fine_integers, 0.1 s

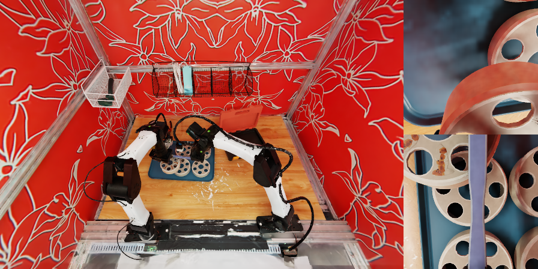R 311 83 124, 9 40 -91, 98 -18 2, 12. L 313 238 102, 1 -1 -100, -33 -94 1, 41. Camera -143 45 865, 64 -2 -77, -5 -100 -2
31105,8311,12408,-21876,-18262,-4829,1206,31347,23843,10210,30863,-5272,113,4094

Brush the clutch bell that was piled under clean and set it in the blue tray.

29511,7430,12954,-21945,-18295,-4344,0,31367,23964,9901,31100,-4461,88,2032
